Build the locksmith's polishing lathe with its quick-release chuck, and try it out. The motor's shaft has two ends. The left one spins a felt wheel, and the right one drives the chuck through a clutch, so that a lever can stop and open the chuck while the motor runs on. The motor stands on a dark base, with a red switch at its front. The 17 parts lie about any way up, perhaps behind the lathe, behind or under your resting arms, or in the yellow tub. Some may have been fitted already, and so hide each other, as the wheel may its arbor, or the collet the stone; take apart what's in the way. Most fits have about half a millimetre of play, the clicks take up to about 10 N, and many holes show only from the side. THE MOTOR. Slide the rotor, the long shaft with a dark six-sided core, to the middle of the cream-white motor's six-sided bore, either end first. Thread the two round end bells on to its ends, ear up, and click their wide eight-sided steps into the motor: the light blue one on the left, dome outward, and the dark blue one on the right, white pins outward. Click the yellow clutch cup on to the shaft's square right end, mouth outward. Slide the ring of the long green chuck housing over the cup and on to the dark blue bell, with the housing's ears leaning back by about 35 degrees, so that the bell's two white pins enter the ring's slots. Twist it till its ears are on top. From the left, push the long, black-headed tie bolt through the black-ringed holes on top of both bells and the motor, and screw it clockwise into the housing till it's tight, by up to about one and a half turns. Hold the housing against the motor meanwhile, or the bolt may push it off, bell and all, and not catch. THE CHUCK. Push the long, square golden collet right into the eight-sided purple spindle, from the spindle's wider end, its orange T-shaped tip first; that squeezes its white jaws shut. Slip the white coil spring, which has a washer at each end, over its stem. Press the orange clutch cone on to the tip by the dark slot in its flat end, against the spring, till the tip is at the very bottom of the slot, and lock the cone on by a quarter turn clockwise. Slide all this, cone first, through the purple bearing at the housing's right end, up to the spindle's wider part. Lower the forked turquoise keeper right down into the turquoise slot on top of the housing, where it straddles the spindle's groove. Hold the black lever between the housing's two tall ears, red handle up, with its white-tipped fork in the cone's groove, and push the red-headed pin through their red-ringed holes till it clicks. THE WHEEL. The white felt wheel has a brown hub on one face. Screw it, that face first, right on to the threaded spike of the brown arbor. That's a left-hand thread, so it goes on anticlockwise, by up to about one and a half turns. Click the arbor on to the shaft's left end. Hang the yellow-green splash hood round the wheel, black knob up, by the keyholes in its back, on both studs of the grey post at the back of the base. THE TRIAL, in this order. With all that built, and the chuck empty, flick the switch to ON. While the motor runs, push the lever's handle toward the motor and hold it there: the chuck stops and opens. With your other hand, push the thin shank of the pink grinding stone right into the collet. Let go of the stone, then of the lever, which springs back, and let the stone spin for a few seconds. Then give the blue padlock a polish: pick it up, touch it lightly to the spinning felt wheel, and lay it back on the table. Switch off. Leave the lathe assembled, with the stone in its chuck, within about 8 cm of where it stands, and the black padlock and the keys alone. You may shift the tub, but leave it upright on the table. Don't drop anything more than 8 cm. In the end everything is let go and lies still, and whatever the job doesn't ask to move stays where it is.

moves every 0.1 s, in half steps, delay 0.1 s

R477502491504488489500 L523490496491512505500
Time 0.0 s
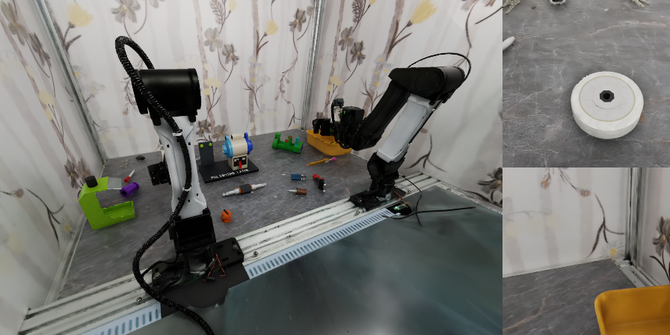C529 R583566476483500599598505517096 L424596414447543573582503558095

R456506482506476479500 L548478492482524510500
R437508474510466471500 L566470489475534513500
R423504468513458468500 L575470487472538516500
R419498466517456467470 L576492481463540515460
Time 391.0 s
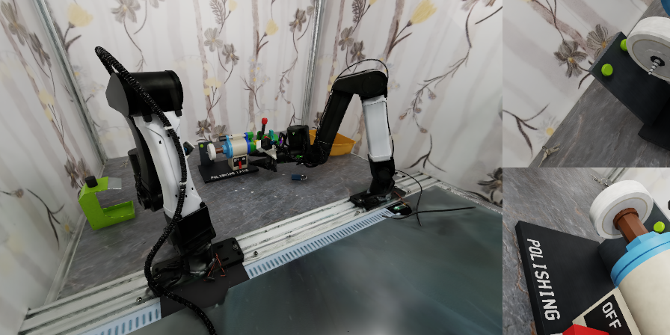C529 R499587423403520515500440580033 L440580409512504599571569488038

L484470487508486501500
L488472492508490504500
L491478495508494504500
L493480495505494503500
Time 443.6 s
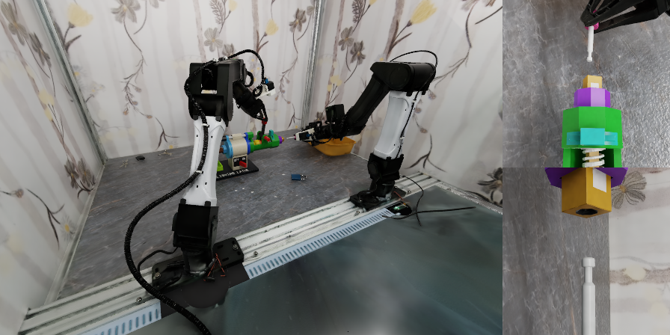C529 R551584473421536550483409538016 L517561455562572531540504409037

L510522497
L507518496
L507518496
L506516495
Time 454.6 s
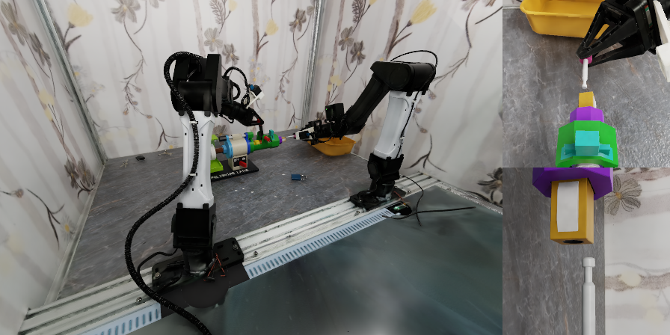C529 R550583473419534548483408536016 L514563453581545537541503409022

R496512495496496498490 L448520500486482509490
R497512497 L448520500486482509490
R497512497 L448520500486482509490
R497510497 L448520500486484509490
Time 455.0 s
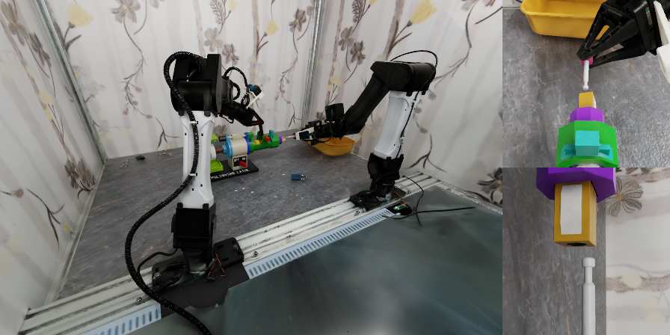C529 R550583472419535547482409537016 L514563453581545537541503409022

R497508497 L448520500486484509490
R499504498 L449520498486482509490
L448520500486482509490
L448520500486482509490
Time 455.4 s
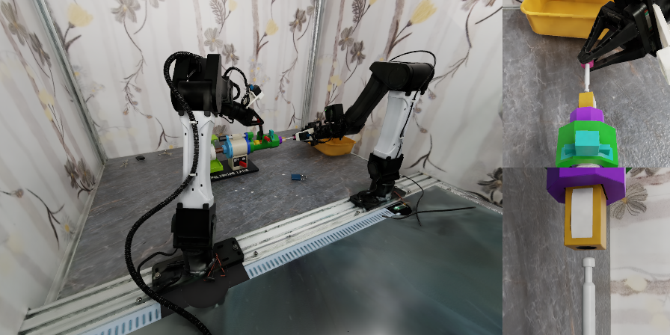C529 R550584472419536546481409538016 L514563453581545537541503409022

L448520500486484509490
L449520498486484509490
L448520500486482509490
L448520500486482509490
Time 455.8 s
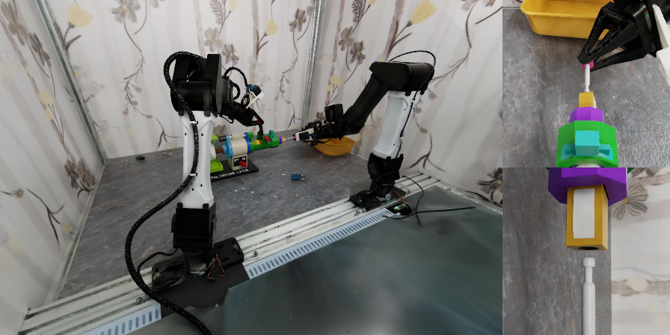C529 R550584472419536546481409538016 L514563453581545537541503409022

L449520498486482509490
L449520498486484509490
L448520500486484509490
L448520500486482509490
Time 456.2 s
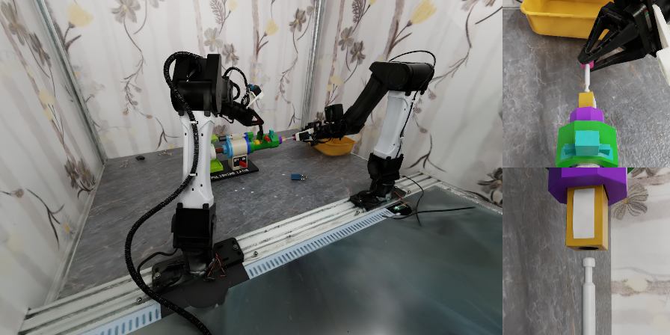C529 R550584472419536546481409538016 L514563453581545537541503409022

L448520500486482509490
L448520500486482509490
L449520498486484509490
L449520498486484509490
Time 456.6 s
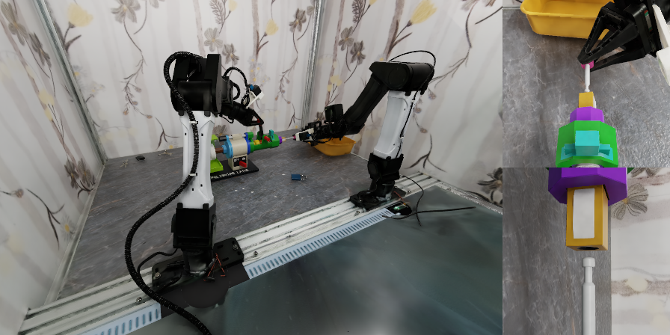C529 R550584472419536546481409538016 L514563453581545537541503409022

L448520500486482509490
L448520500486482509490
L448520500486482509490
L449520498486484509490
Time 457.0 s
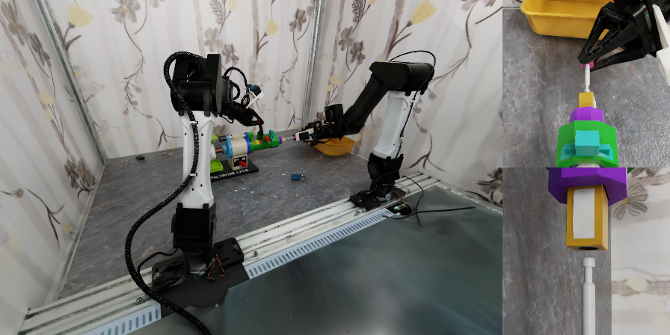C529 R550584472419536546481409538016 L514563453581545537541503409022

L448520500486484509490
L449520498486484509490
L449520498486482509490
L449520498486482509490
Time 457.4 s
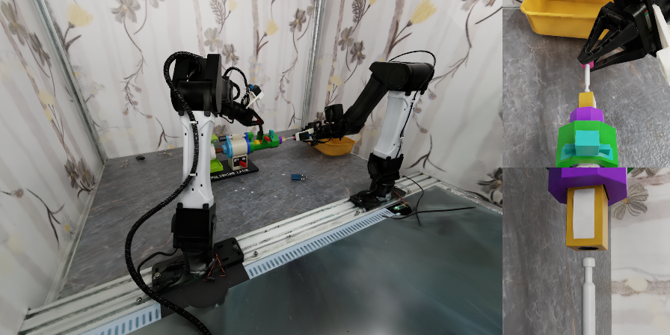C529 R550584472419536546481409538016 L514563453581545537541503409022

L449520498486482509490
L448520500486484509490
L448520500486484509490
L449520498486482509490
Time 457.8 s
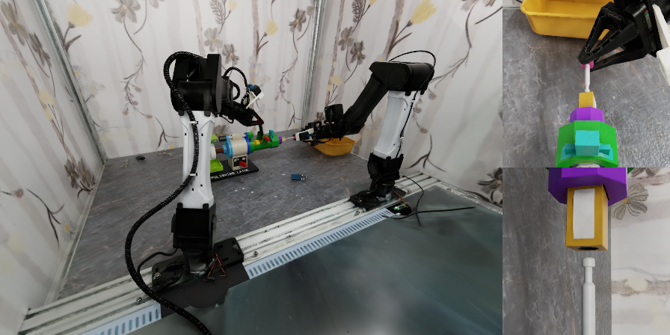C529 R550584472419536546481409538016 L514563453581545537541503409022

L449520498486482509490
L448520500486482509490
L449520498486484509490
L449520498486484509490
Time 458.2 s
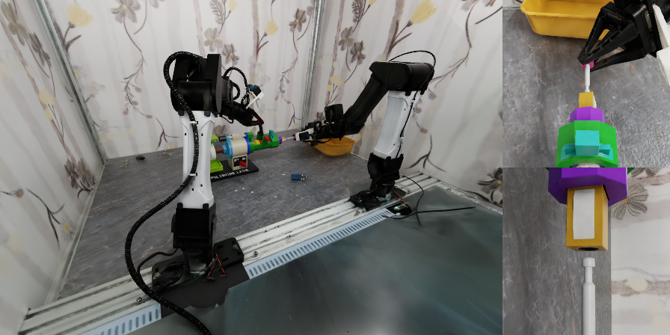C529 R550584472419536546481409538016 L514563453581545537541503409022

L449520498486484509490
L449520498486482509490
L449520498486482509490
L449520498486482509490
L449520498486484509490
L449520498486484509490
L449520498486484509490
L449520498486482509490
L449520498486482509490
L448520500486482509490
L449520498486484509490
L449520498486484509490
L449520498486484509490
L449520498486482509490
L449520498486482509490
L449520498486482509490
L448520500486484509490
L449520498486484509490
R499500498 L449520498486484509490
R496500498 L449520498486484509490
R495500497 L449520498486484509490
R496500498 L449520498486484509490
R494500499 L449520498486484509490
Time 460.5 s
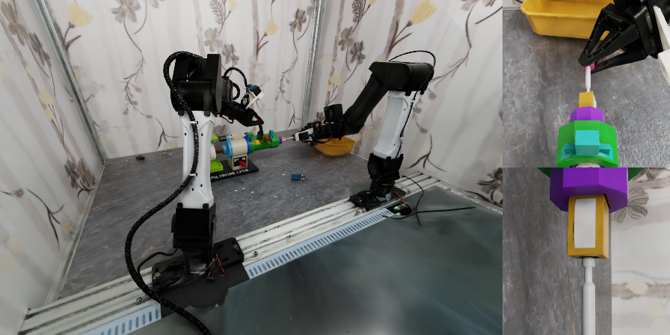C529 R549584471418536545481409538016 L514563453581545538541503409022

R494500499 L449520498486482509490
R493500498 L449520498486482509490
R493500498 L449520498486484509490
L449520498486484509490
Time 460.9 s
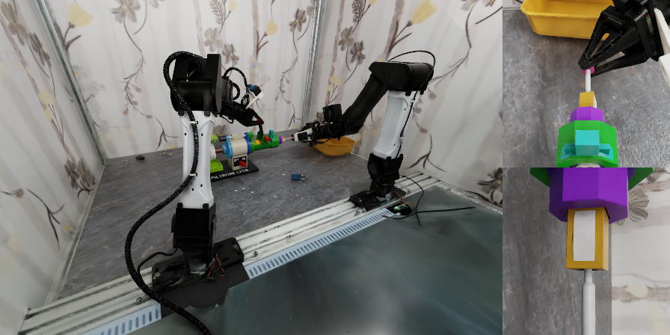C529 R547584471418536545481409538016 L514563453581545538541503409022

L449520498486484509490
L449520498486482509490
L449520498486484509490
L449520498486484509490
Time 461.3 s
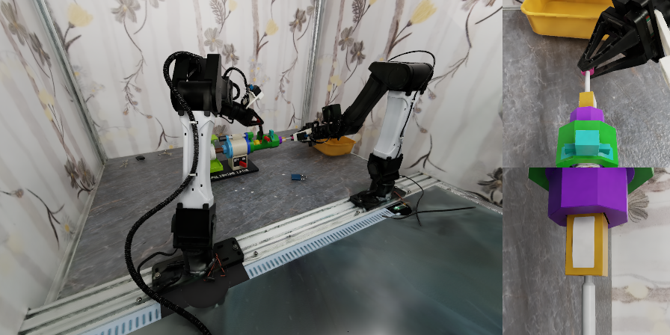C529 R547584471418536545481409538016 L514563453581545538541503409022

L449520498486484509490
L449520498486482509490
L449520498486482509490
L449520498486484509490
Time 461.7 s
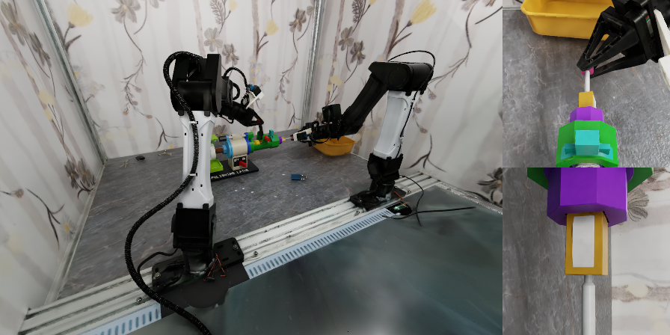C529 R547584471419536545481409538016 L514563453581545538541503409022

L449520498486484509490
L449520498486484509490
L449520498486484509490
R496502498 L449520498486484509490
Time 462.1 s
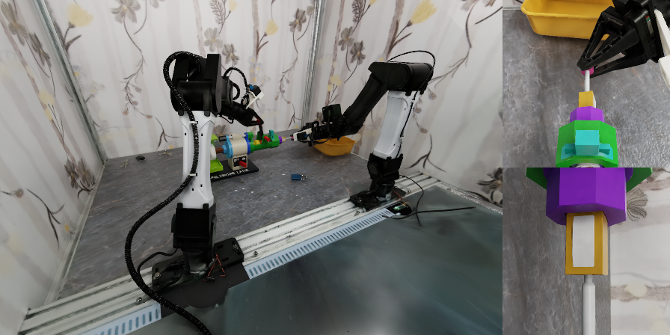C529 R547584471419536546481409537016 L514563453581545538541503409022

R492500496 L449520498486484509490
R488500495 L449520498486484509490
R488500495 L449520498486484509490
R485500492498498501490 L449520498486484509490
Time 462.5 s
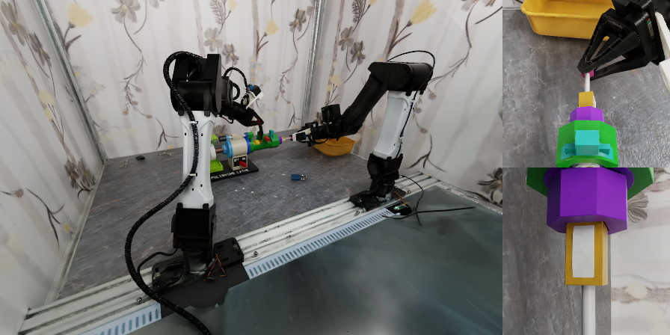C529 R546584470419536546481409538016 L514563453581545538541503409022

R484500490 L449520498486484509490
R481500487498496501490 L449520498486484509490
R480500485498494501490 L449520498486484509490
R484500487498494501490 L449520498486484509490
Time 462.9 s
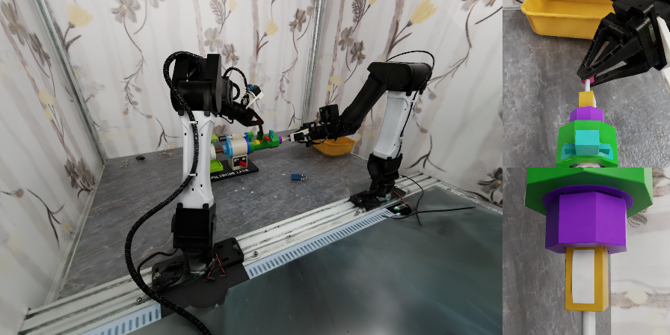C529 R543584469418536545481409538016 L514563453581545538541503409022

R486498486498492501490 L450520500486484509490
R482498481497490503490 L449520498486484509490
R478496477498488504490 L449520498486484509490
R475496474498486504490 L449520498486484509490
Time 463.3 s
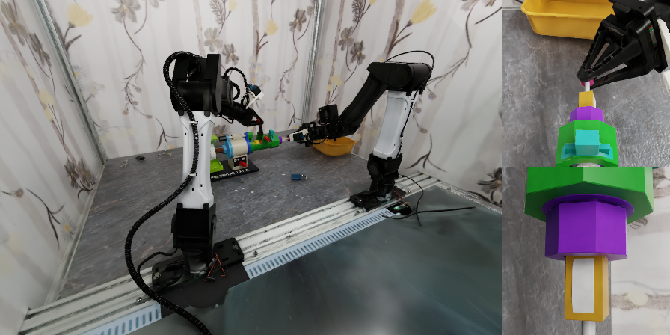C529 R543584469419536546481409538016 L514563453581545538541503409022

R474496472498484504490 L450520500486484509490
R473494471498482504490 L449520498486484509490
R473494471498482504490 L449520498486484509490
R473496471498482504490 L450520500486484509490
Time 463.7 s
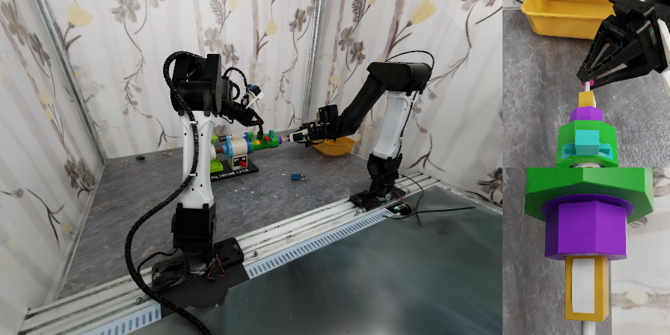C529 R543584469419536546481409538016 L514563453581545538541503409022

R473496471498482504490 L450520500486484509490
R473494471498482504490 L449520498486484509490
R473496471498482504490 L449520498486484509490
R473496471498482504490 L450520500486484509490
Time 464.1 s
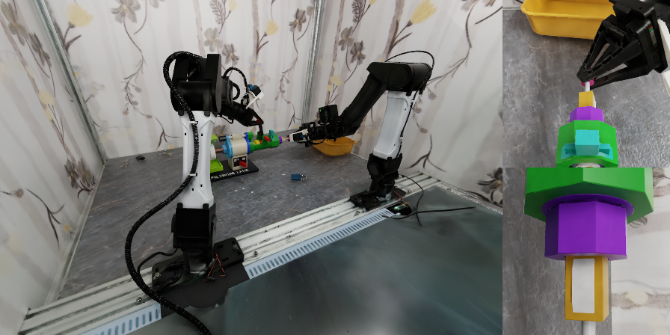C529 R543584469419536546481409538016 L514563453581545538541503409022

R473496471498482504490 L450520500486484509490
R473496471498482504490 L449520498486484509490
R473496471498482504490 L450520500486484509490
R473494471498482504490 L450520500486484509490
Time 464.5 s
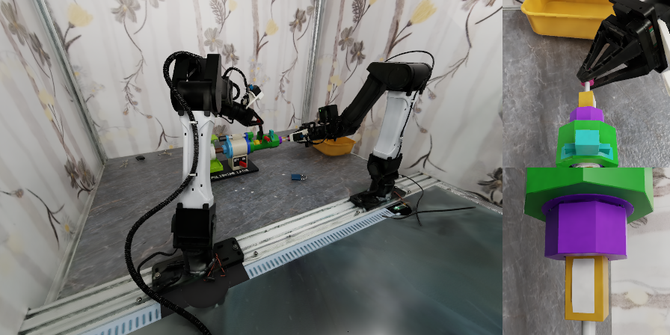C529 R543584469419536546481409538016 L514563453581545538541503409022

R473494471498482504490 L450520500486484509490
R473496471498482504490 L449520498486484509490
R473494471498482504490 L450520500486484509490
R473496471498482504490 L450520500486484509490
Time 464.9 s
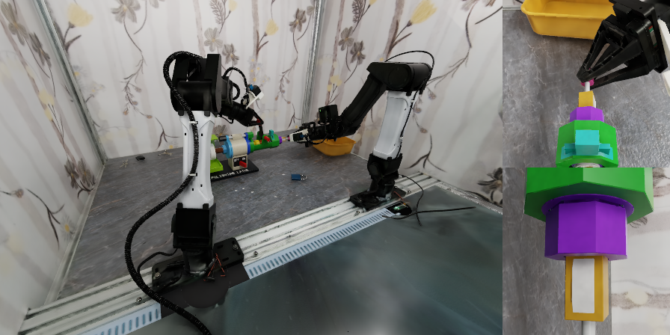C529 R543584469419536546481409538016 L514563453581545538541503409022

R473494471498482504490 L450520500486484509490
R473494471498482504490 L450520500486484509490
R473494471498482504490 L450520500486484509490
R473494471498482504490 L450520500486484509490
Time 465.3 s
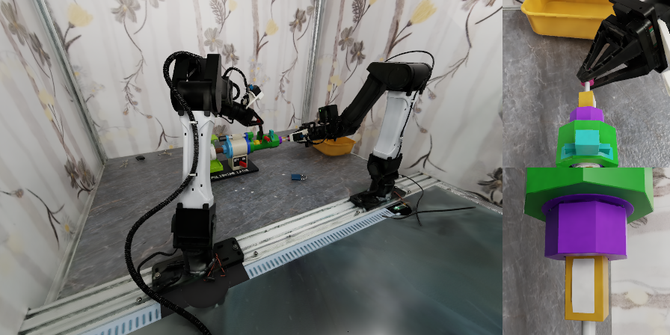C529 R543584469419536546481409538016 L514563453581545538541503409022

R473496471498482504490 L449520498486484509490
R473496471498482504490 L450520500486484509490
R473496471498482504490 L450520500486484509490
R473494471498482504490 L450520500486484509490
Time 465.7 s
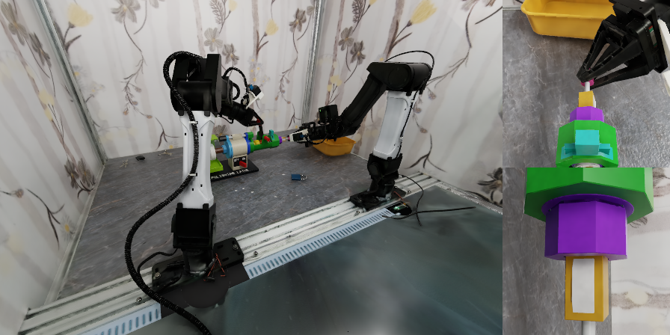C529 R543584469419536546481409538015 L514563453581545538541503409022

R473496471498482504490 L450520500486484509490
R473496471498482504490 L450520500486484509490
R473494471498482504490 L449520498486484509490
R473496471498482504490 L450520500486484509490
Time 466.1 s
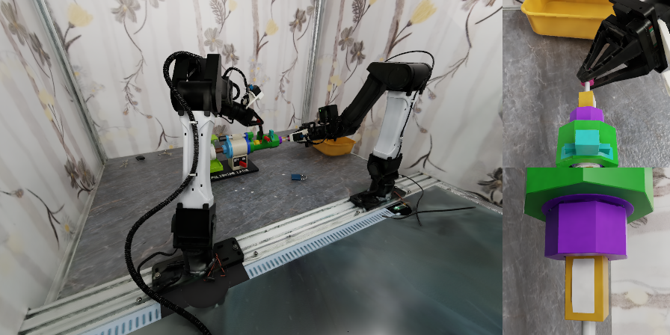C529 R543584469419536546481409538015 L514563453581545538541503409022

R473494471498482504490 L450520500486484509490
R473494471498482504490 L449520498486484509490
R473496471498482504490 L449520498486484509490
R473494471498482504490 L450520500486484509490
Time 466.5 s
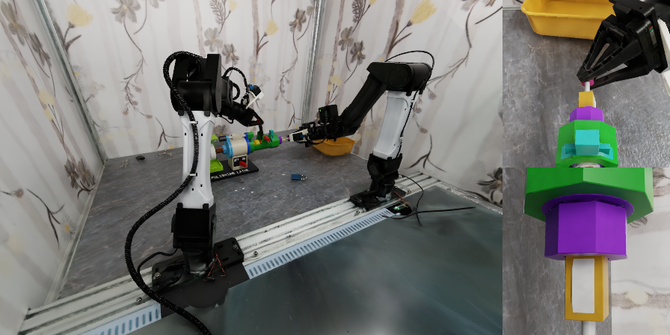C529 R543584469419536546482409538015 L514563453581545538541503409022

R473496471498482504490 L450520500486484509490
R473496471498482504490 L450520500486484509490
R473494471498482504490 L450520500486484509490
R473494471498482504490 L450520500486484509490
R473496471498482504490 L449520498486484509490
R473494471498482504490 L450520500486484509490
R473496471498482504490 L450520500486484509490
R473496471498482504490 L450520500486484509490
R473494471498482504490 L450520500486484509490
R473494471498482504490 L450520500486484509490
R473494471498482504490 L450520500486484509490
R473496471498482504490 L450520500486484509490
R473496471498482504490 L450520500486484509490
R473496471498482504490 L450520500486484509490
R473496471498482504490 L450520500486484509490
R473494471498482504490 L450520500486484509490
R473494471498482504490 L450520500486484509490
R473496471498482504490 L449520498486484509490
R473496471498482504490 L449520498486484509490
R473494471498482504490 L450520500486484509490
R473496471498482504490 L450520500486484509490
R473494471498482504490 L450520500486484509490
R473496471498482504490 L450520500486484509490
R473494471498482504490 L450520500486484509490
R469494466497480505490 L450520500486484509490
R465492461498478507490 L450520500486484509490
R465492459496476508490 L450520500486484509490
R462490454496474508490 L450520500486484509490
R458490449496470508490 L450520500486484509490
R456490448496470508490 L450520500486484509490
R456490448496470508490 L450520500486484509490
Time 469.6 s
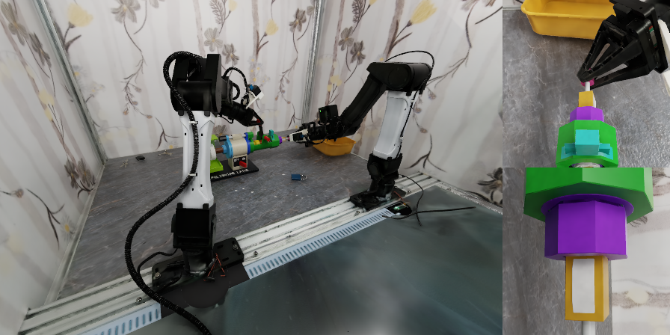C529 R543584469419536546482409538015 L514563453581545538541503409022

R456490448496470508490 L450520500486484509490
R456490448496470508490 L450520500486484509490
R456490448496470508490 L450520500486484509490
R456490448496470508490 L450520500486484509490
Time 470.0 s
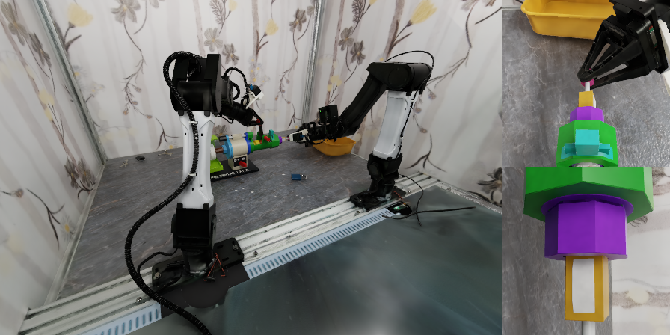C529 R543584469419536546482410539015 L514563453581545538541503409022

R456488448496468508490 L450520500486484509490
R455488449496468508490 L450520500486484509490
R455490449496468508490 L450520500486484509490
R456488448496468508490 L450520500486484509490
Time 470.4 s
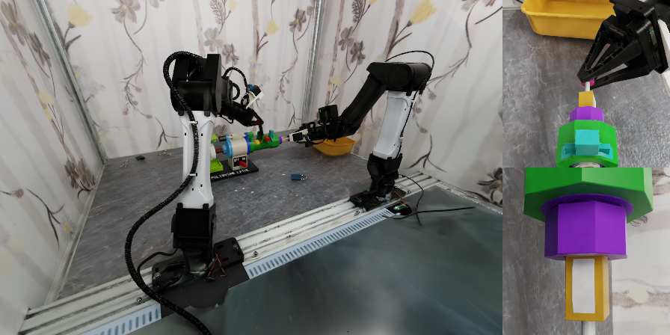C529 R543584469419536546482410539015 L514563453581545538541503409022

R455488449496468508490 L450520500486484509490
R455488449496468508490 L450520500486484509490
R456490448496468508490 L450520500486484509490
R456490448496468508490 L450520500486484509490
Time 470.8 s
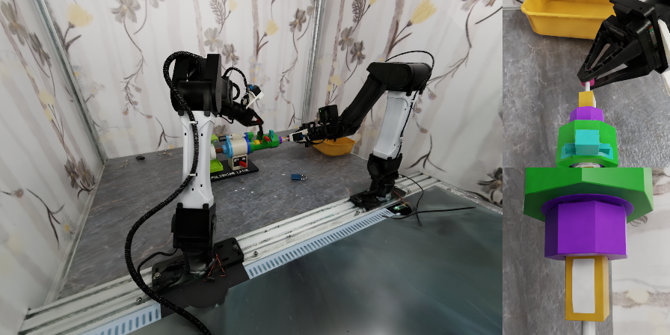C529 R543584469419536546482410539015 L514563453581545538541503409022

R456490448496468508490 L450520500486484509490
R455488449496468508490 L450520500486484509490
R455488449496468508490 L450520500486484509490
R456490448496468508490 L450520500486484509490
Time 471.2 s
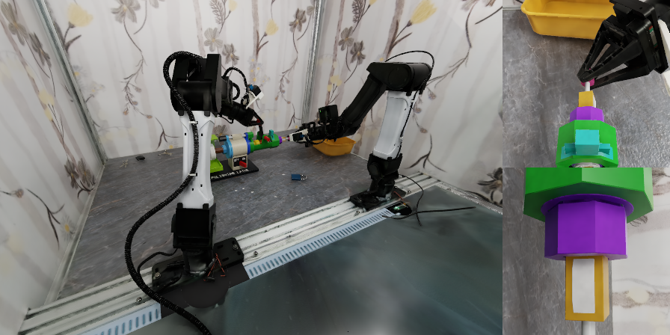C529 R543584469419536546482410539015 L514563453581545538541503409022

R455488449496468508490 L450520500486484509490
R455488449496468508490 L450520500486484509490
R456490448496468508490 L450520500486484509490
R456490448496468508490 L450520500486484509490
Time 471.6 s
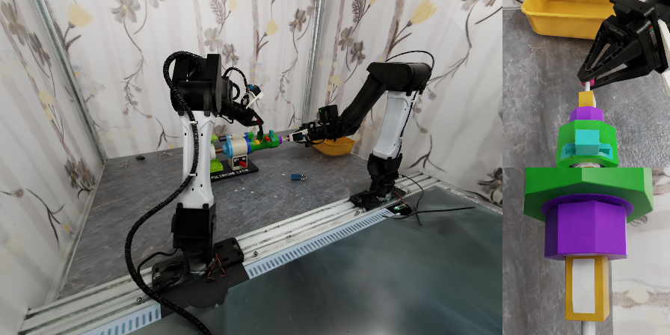C529 R543584469419536546482410539015 L514563453581545538541503409022

R455488449496468508490 L450520500486484509490
R455488449496468508490 L450520500486484509490
R456490448496468508490 L450520500486484509490
R456490448496468508490 L450520500486484509490
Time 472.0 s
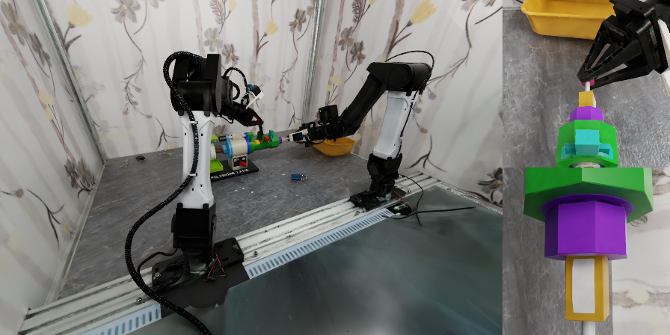C529 R543584469419536546482410539015 L514563453581545538541503409022

R455488449496468508490 L450520500486484509490
R456488448496468508490 L450520500486484509490
R456488448498468507490 L450520500486484509490
R455488449496468508490 L450520500486484509490
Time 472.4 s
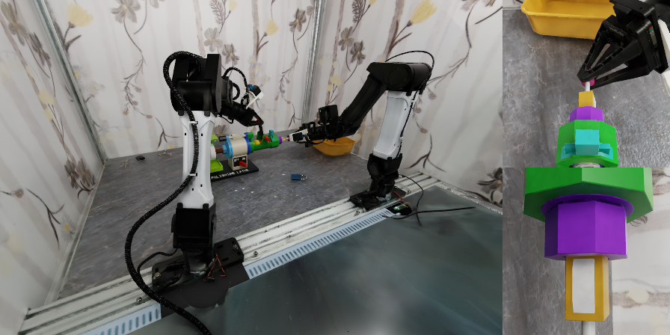C529 R543584469419536546482410539015 L514563453581545538541503409022

R455488449496468508490 L450520500486484509490
R455488449496468508490 L450520500486484509490
R456490448496468508490 L450520500486484509490
R456488448498468507490 L450520500486484509490
R456488448496468508490 L450520500486484509490
R455490449496468508490 L450520500486484509490
R455488449496468508490 L450520500486484509490
R455488449496468508490 L450520500486484509490
R456490448496468508490 L450520500486484509490
R456490448496468508490 L450520500486484509490
R455488449496468508490 L450520500486484509490
R456488448496468508490 L450520500486484509490
R455488449496468508490 L450520500486484509490
R455488449496468508490 L450520500486484509490
R456490448496468508490 L450520500486484509490
R456488448498468507490 L450520500486484509490
R456490448496468508490 L450520500486484509490
R456490448496468508490 L450520500486484509490
R455488449496468508490 L450520500486484509490
R456490448496468508490 L450520500486484509490
R456488448496468508490 L450520500486484509490
R456490448496468508490 L450520500486484509490
R455488449496468508490 L450520500486484509490
R455490449496468508490 L450520500486484509490
R456490448496468508490 L450520500486484509490
R455488449498468507490 L450520500486484509490
R456490448496468508490 L450520500486484509490
R456488448496468508490 L450520500486484509490
R455488449496468508490 L450520500486484509490
R461490457498474507490 L450520500486484509490
R468492464498478507490 L450520500486484509490
R472492469497480505490 L450520500486484509490
R474494472498484504490 L450520500486484509490
R478494477498486504490 L450520500486484509490
R479496478498486504490 L450520500486484509490
R479494478498482504490 L450520500486484509490
R479494478498476504490 L450520500486484509490
R479496478498482507490 L450520500486484509490
R478496477496486511490 L450520500486484509490
R480494475498492507490 L450520500486484509490
R480492475500496503490 L450520500486484509490
